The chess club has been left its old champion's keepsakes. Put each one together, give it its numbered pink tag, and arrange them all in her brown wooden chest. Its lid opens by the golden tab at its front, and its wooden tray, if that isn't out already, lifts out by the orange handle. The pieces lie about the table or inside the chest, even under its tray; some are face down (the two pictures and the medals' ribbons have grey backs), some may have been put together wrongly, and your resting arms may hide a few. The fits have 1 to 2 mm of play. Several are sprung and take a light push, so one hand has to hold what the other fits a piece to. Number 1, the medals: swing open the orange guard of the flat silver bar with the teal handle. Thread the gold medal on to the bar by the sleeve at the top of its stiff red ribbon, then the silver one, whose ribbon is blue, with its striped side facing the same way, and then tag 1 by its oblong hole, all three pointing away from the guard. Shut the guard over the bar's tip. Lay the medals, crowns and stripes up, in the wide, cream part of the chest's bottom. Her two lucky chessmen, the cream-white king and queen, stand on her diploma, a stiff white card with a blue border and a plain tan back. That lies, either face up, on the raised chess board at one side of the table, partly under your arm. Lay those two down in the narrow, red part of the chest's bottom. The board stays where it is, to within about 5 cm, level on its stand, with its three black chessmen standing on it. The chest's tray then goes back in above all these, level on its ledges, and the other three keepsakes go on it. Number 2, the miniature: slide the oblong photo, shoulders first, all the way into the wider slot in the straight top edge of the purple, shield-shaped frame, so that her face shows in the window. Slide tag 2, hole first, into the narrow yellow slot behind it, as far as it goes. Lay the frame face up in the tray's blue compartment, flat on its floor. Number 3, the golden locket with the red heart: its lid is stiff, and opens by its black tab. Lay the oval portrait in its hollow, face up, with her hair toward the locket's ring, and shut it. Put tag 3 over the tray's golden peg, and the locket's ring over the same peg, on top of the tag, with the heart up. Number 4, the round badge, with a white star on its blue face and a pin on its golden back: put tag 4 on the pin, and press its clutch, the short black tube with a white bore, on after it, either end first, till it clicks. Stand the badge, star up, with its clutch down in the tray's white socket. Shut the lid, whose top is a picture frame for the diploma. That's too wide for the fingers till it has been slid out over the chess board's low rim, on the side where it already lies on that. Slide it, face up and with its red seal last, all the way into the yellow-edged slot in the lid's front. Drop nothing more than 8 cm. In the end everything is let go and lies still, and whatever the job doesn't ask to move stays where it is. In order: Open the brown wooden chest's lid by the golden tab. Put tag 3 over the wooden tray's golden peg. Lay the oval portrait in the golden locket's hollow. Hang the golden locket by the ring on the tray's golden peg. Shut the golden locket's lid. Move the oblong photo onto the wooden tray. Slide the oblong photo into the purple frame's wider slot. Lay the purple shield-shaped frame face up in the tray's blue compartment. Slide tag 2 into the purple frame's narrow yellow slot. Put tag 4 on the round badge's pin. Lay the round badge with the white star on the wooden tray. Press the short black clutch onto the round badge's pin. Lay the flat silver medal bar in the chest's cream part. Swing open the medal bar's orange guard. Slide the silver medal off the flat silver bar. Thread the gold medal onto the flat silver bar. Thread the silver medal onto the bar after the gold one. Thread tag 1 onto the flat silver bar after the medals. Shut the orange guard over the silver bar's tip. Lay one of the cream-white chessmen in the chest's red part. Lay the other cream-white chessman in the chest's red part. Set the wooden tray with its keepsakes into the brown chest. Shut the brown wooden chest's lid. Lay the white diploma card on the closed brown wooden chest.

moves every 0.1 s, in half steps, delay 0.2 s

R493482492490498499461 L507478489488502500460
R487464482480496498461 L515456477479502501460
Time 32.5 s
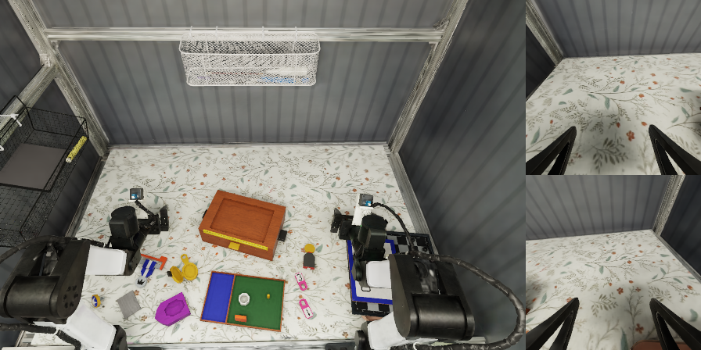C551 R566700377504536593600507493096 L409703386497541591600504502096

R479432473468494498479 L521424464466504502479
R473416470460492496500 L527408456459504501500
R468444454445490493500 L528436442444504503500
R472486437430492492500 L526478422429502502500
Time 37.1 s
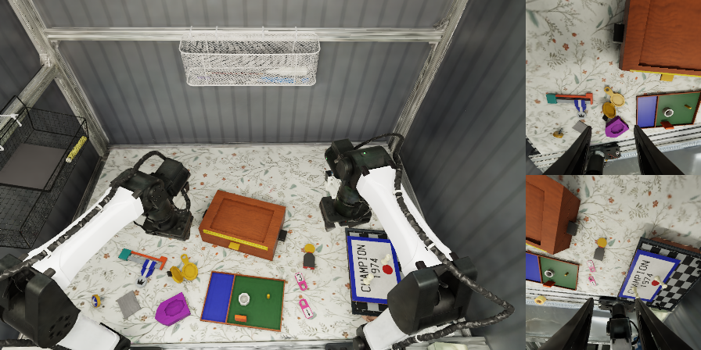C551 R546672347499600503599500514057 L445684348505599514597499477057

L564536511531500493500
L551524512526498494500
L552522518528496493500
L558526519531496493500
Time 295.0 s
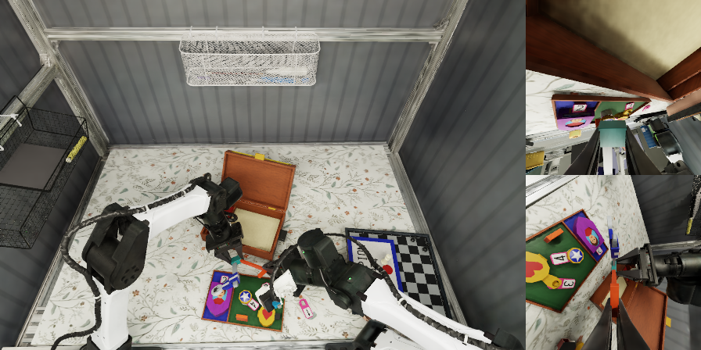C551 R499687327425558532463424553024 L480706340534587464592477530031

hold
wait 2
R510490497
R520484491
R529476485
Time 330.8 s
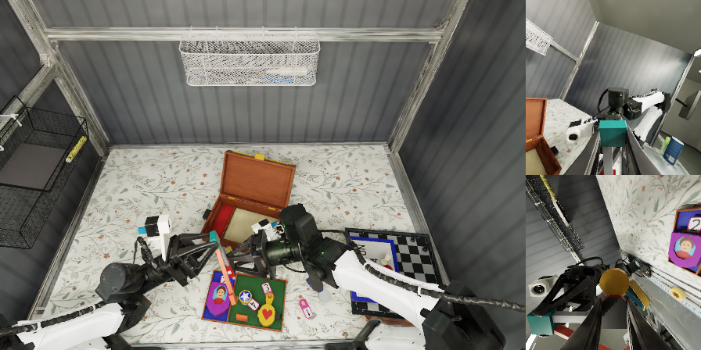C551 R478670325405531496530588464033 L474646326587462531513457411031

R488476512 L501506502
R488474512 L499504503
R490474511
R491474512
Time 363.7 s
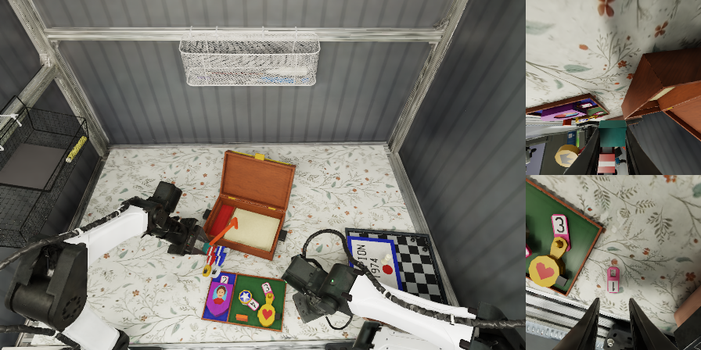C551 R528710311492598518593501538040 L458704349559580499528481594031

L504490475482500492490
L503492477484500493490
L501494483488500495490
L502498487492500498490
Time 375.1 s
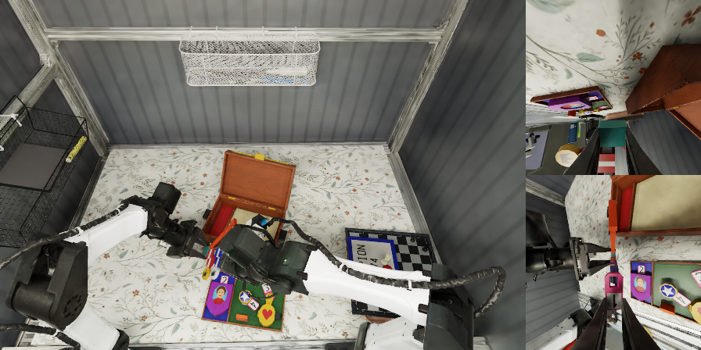C551 R475678329446573542575564483021 L459702345562578492527488595031

hold
hold
hold
R500502500
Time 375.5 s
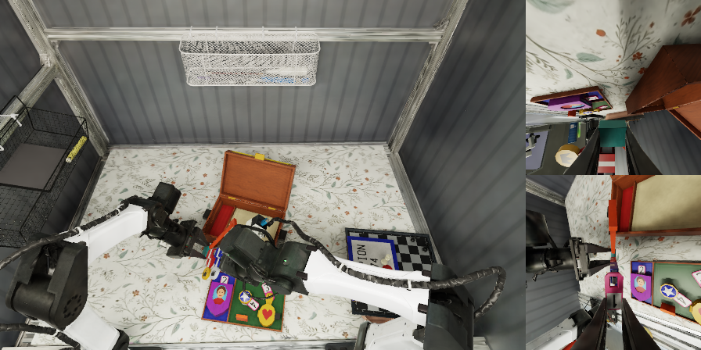C551 R475678329446573542574565484021 L459702345562578492527488596031

R500504500
R498504501
R497506502502498499490
R494510501
R492514502
R490516503
R489516504
R487516505
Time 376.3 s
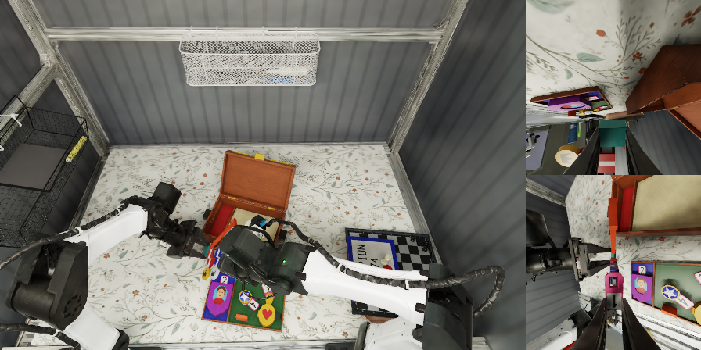C551 R474679329446573542574565484021 L458703345562578492527488596031

R490514503 L503496498
R494508501 L503498498
R497504502 L503498498
L502498499
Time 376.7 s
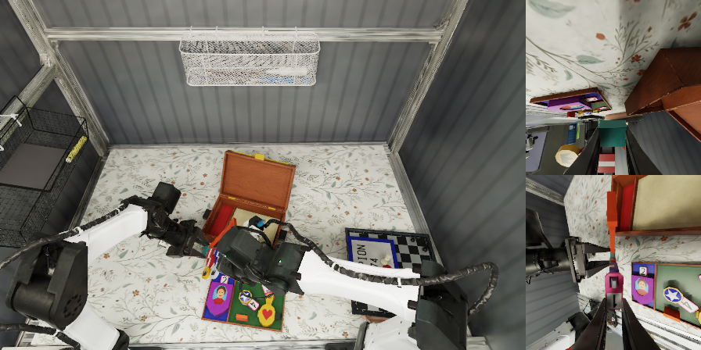C551 R473681330446573542574565484021 L458703346562578493526488596031

hold
hold
L503498498
L502496499
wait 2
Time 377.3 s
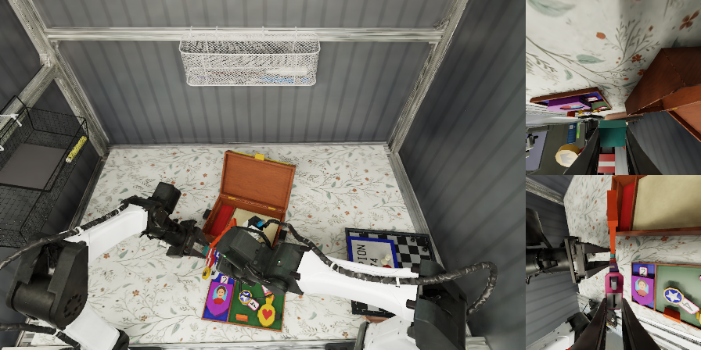C551 R473681330446573542575565484021 L458703346562578493526488596031

hold
R500500500500500500514
R500500500500500500507
R500500500500502500505
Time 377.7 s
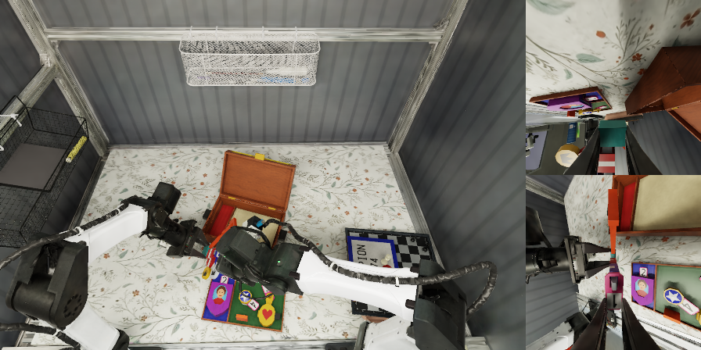C551 R473681330446573542575565485021 L458702346562578492526488596031

L500498504
L501498506
L501498509
L501498509
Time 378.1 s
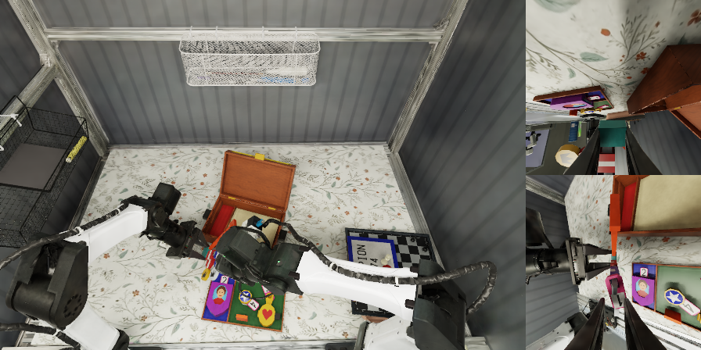C551 R473681330446572542575565485027 L458702345562578491528489596031

R512488493 L500500507
R522476487 L501500506
R531464482 L500500504
R539450479 L500500504
R530456484 L490506499510504501490
R520468491 L483512494516510500490
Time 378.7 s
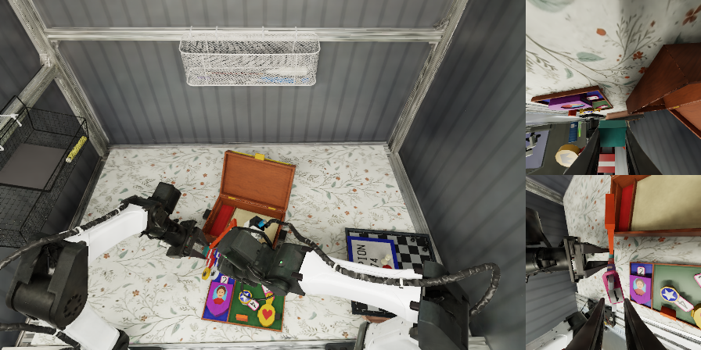C551 R475679328446573542575564485027 L459702345563578492527488595031

R510478494 L471522487527520498490
R506480494 L462528479536526497490
R504480519497494506500 L458528481545532497490
R502480543493488509500 L461526481548534495490
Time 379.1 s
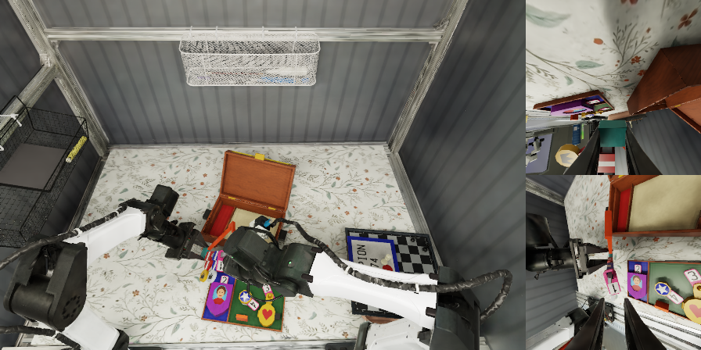C551 R478678327447574542576563485027 L456705344563577494532480593031

R500478539493486509500 L475516489537528496490
R490480538494480510500 L487508494527520498490
R483488526493476509500 L497500499517514497490
R481492527492476510500 L498500497511508498490
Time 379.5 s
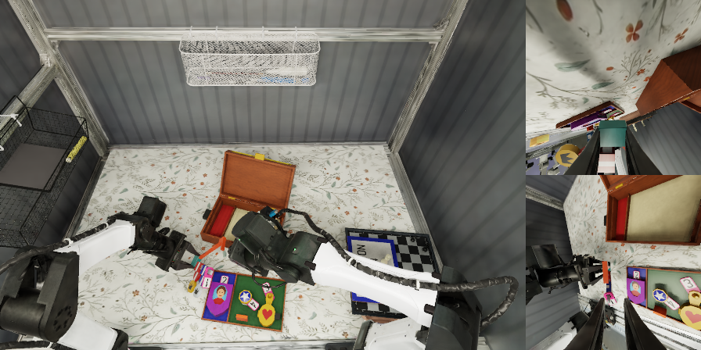C551 R480676334445574540575564483027 L451708342564577499542466584031

R483488526494480510500 L498502492506506499490
R475488513499482510500 L498502492
R473490505501484509500 L498502492
R471494506502488508500 L500500496
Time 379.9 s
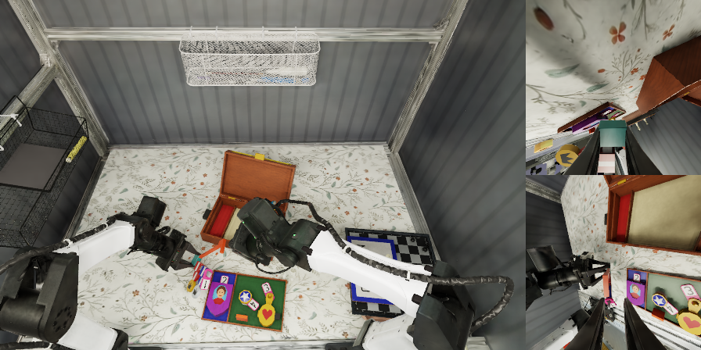C551 R480678339443575533575564485027 L451708342564577500545462581031

R472496507502492508500
R471494510502492508500
R473494509502494508500
R475492508502494508500
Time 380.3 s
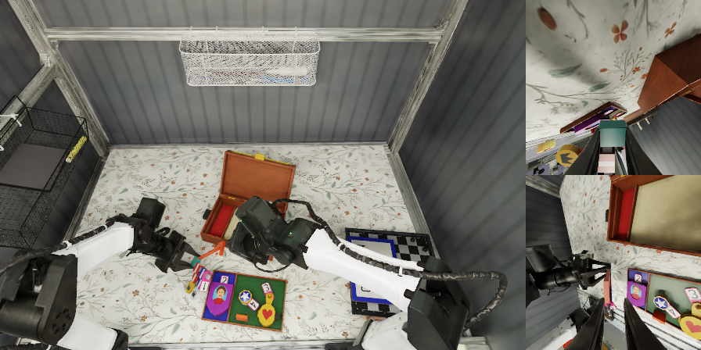C551 R478680339442575532575564486027 L451708341564577501546461580031

R478488506502494508500
R482484506502494508500
R484484505502494508500
R485484502502494508500
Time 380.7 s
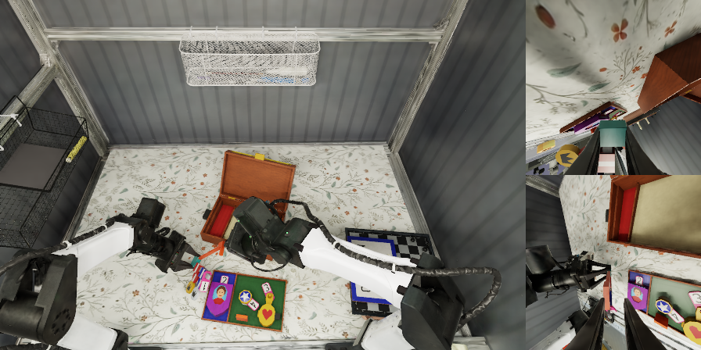C551 R477681340442575532575564486027 L451708341564577500546461580031

R485484502502494508500
R488486503501496506500
R490490503500496504500
R494494501
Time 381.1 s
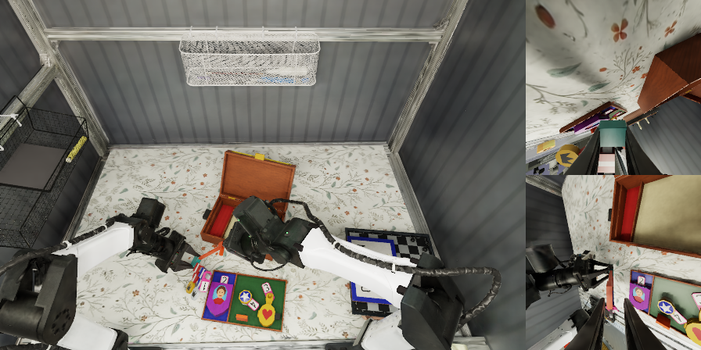C551 R475680340440573531574566488027 L451708341564577500546461580031

hold
hold
hold
hold
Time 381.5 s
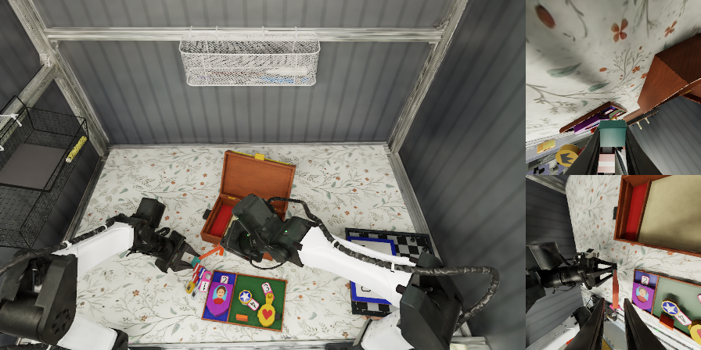C551 R474679340438572530573567489027 L451708341564577500546461580031

R499508505502502499506
R495514512502504496506
R490520515
R489520513
R489514513
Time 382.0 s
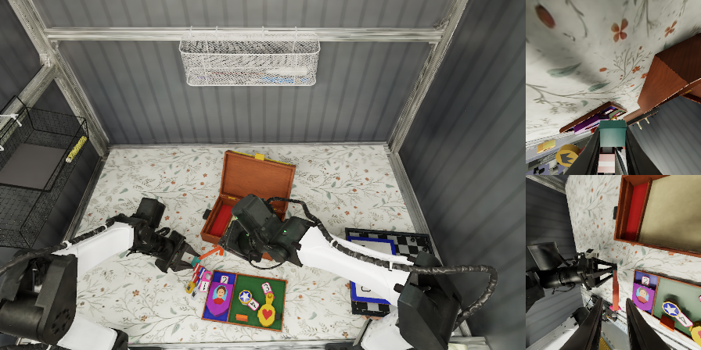C551 R473681340439573530574567489032 L451708341564577500546461580031

R489508513504504500500
R489508513504504500500
R489510513
R492508510
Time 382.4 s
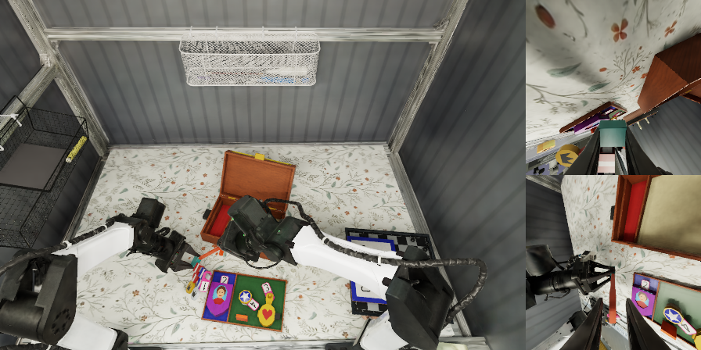C551 R472684342439574530574566488032 L451708341564577500546461580031

R495504508
R499500505
R499498503
hold
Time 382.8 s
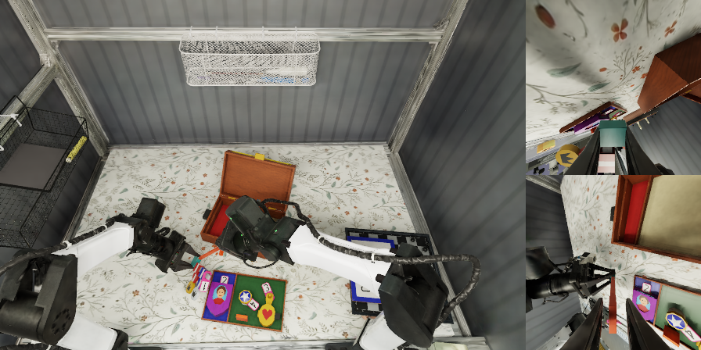C551 R471685343439573531574566489032 L451708341564577500546461580031

R499500503503504501495
R499500503503502501495
R500500500500502500490
R502504499499502498490
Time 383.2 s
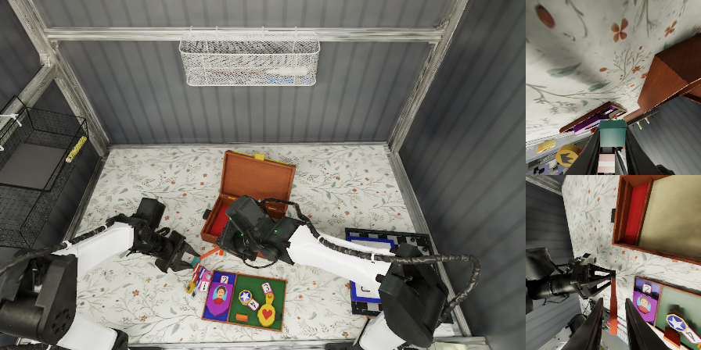C551 R471684343439573532574567489028 L451708341564577500546461580031

R502504496499502498490
R502504496497500499490
R503504498497500499492
R503504498497500499494
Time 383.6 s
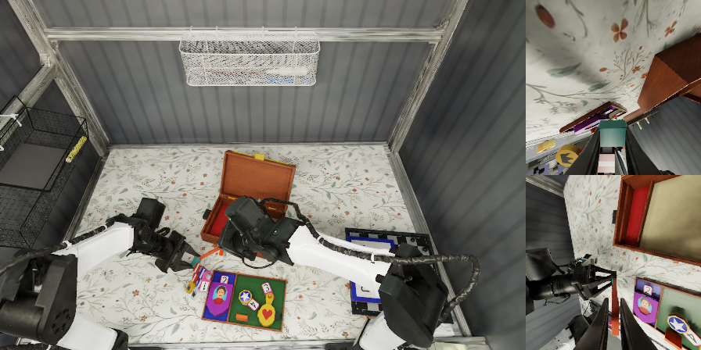C551 R471684343440573533574566489013 L451708341564577500546461580031

R502502499498500501495
R501502497498500501495
R501502497498500501495
R500502500498500501495
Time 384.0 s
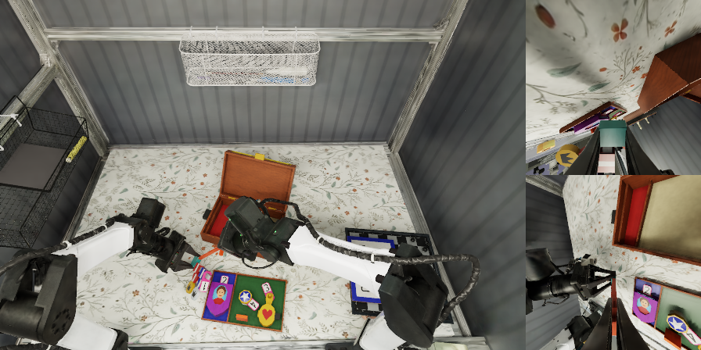C551 R471684343440573533574566489008 L451708341564577500546461580031

R500502500498500501505
hold
hold
hold
hold
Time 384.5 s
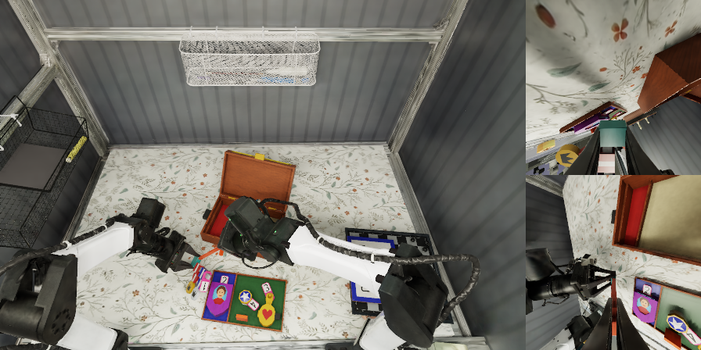C551 R471684343440573533574566489008 L451708341564577500546462580031

R498500489506506499500
R498500480515514498500
R498500469526524496500
R499498463532532495500 L500496504
R498498462536534495500 L501496506
R496500463538536494500 L502496508
R497502467538534494500 L502496508
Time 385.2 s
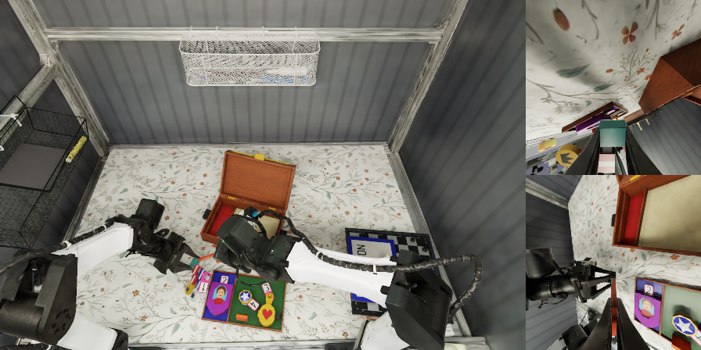C551 R470685338447568550574566489009 L450709341564577500545463581031

R495504473534532494500 L504496507
R495504480529526494500 L502496508
R497504488521518497500 L502496508
R497504490517514497500 L501496506
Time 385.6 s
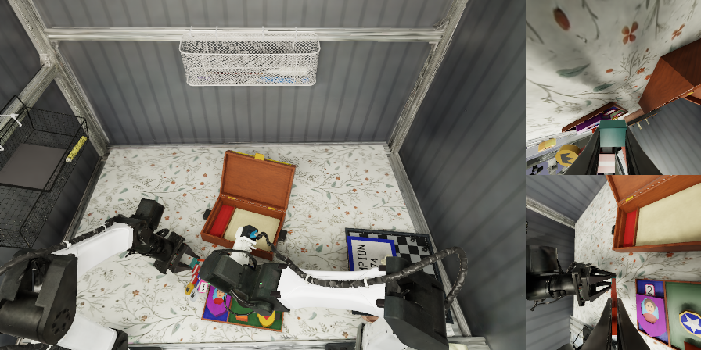C551 R468685332457560568574566489009 L450709341564577500545463581031

R495506491515514498500 L500496504
R493506488517516497500 L502496503
R493506488517516497500
R493506488517516497500
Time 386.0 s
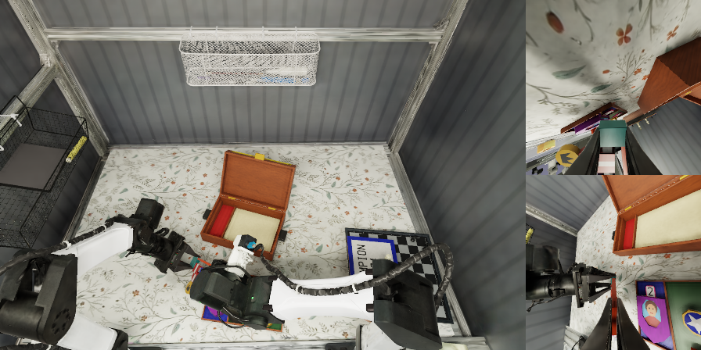C551 R468686330462554575574566490009 L450709341564577501545462581031

R495504491512512497500 L503496501
R498502497508508498500 L503496501
R497500499503506498500 L502496499
L502496499
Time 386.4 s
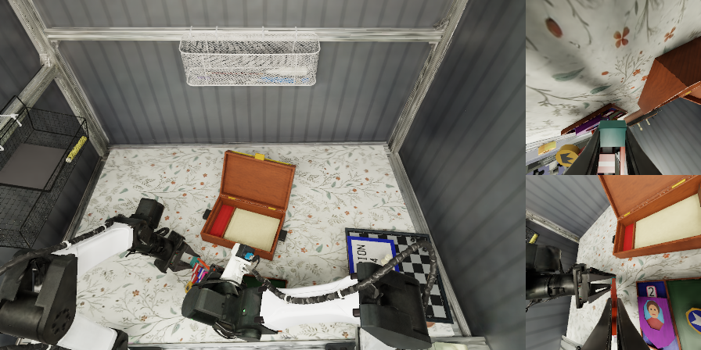C551 R467687329467549580574567490009 L450709342564577501546461580031

L501498497
L502498496495496499490
L501500495495496499490
L501500495495496499490
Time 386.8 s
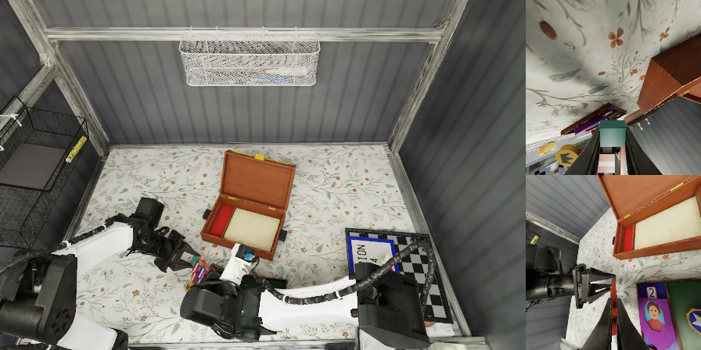C551 R467686329468549581574566489008 L450708342564577502546460579031

L501500495495496499490
L501500495495496499490
L501500495495496499490
L501500495495496499490
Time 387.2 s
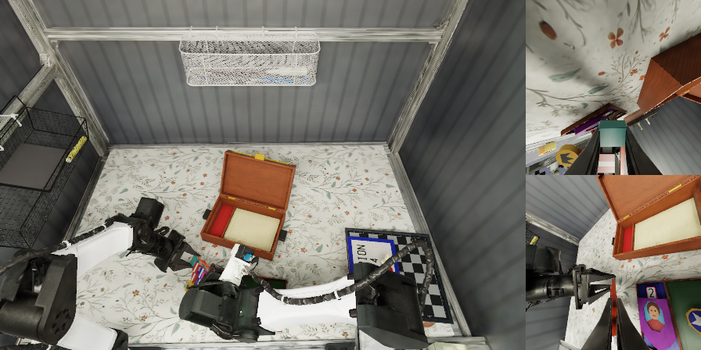C551 R467686329469549582574566489008 L450708342564577502546460579031

L501500495
R496502498500498500519 L501500495
R496504498500498500519
R498504497499498498512
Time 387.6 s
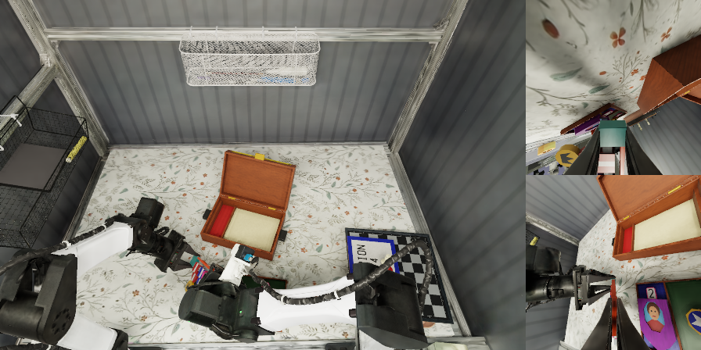C551 R467686329469548582574567489015 L451708342564577501544462582031

L493510500506508506490
R504496500 L491512501507508508490
R505496501 L491512501507508508490
R508488490 L491512501507508508490
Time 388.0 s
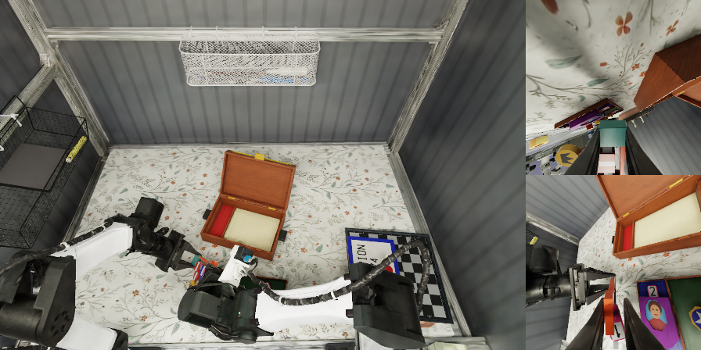C551 R466687328468549581573567488026 L452707342566575501541463583031

R514482480 L491512501504506507490
R534472480497504499500 L493512500503504505490
R554460489491510505500 L494510501
R578452514483518510500 L501496502502508503490
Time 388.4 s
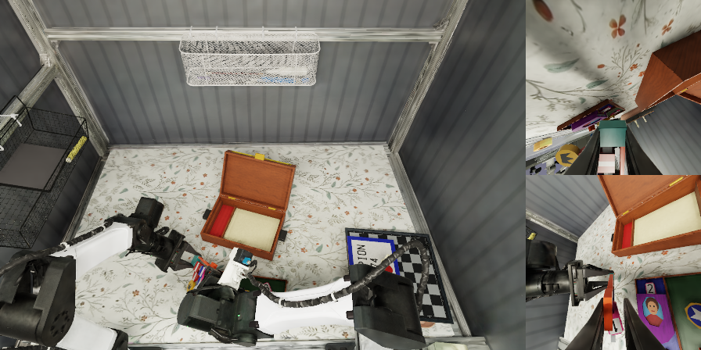C551 R466688325468551580576565489026 L451707342565576501544461581031

R592460529477520512500 L506482503505514504490
R589478536475520508500 L511472507508516502490
R593494536471520506500 L518458508512524500490
R595506527467518503500 L521454504512530500490
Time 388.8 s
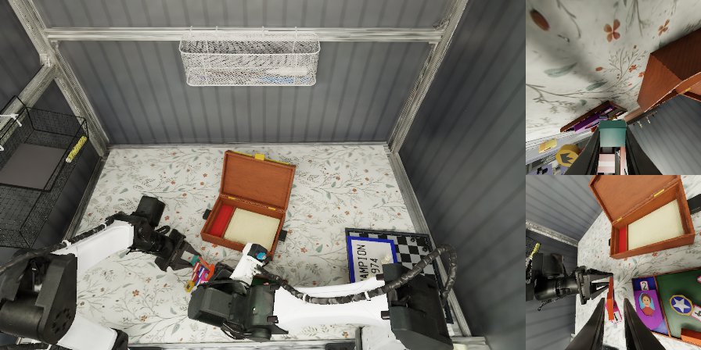C551 R476679328470555578568570477026 L452706343564577500549459577031

R589510524468516501500 L520456502512530500490
R593510519467516503500 L521458499512532500490
R594512517465516504500 L520460498512534500490
R584512513467514503500 L520466498510532501490
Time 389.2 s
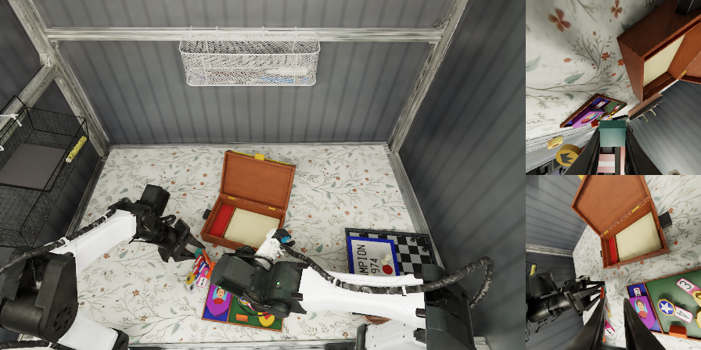C551 R488677334474564573561569461026 L455699345564577497560453565031

R588512508465514504500 L521470499512534500490
R591514504464514505500 L520474498513536502490
R580510501466512506500 L517478497510532501490
R581508496466512509500 L519482500513534502490
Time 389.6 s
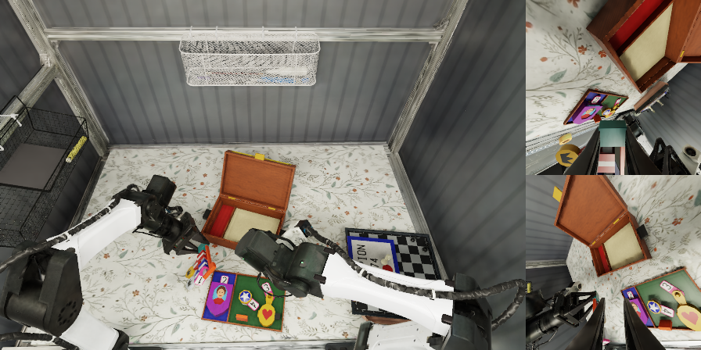C551 R501676339478573564554564445026 L459694346563578492570449550031

R582510493464512510500 L521488499514536501490
R570506493469510507500 L518492499513532502490
R572504488468508509500 L519496500513534502490
R573502482467508510500 L519496505514536501490
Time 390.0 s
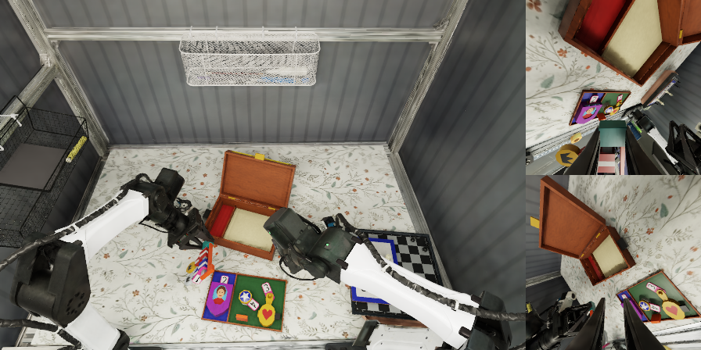C551 R514677341481582554543557430026 L462692347560579487577446533031

R565500485471508510500 L517496506513532502490
R568500478471506510500 L518496503514534501490
R570504473468506512500 L520494502516536500490
R564504474471506510500 L517494501514532501490
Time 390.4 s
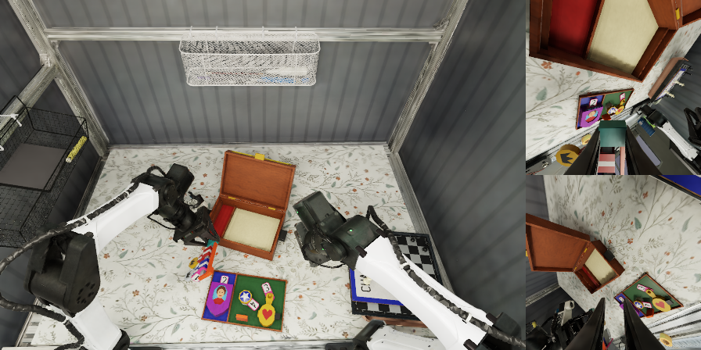C551 R525678341480588544534548419026 L466692348557580483582445516031

R564504467472506512500 L518496503514534501490
R564506460470504513500 L518498503514536501490
R559504463473504514500 L516498504513532502490
R559506458470504513500 L516498504513532502490
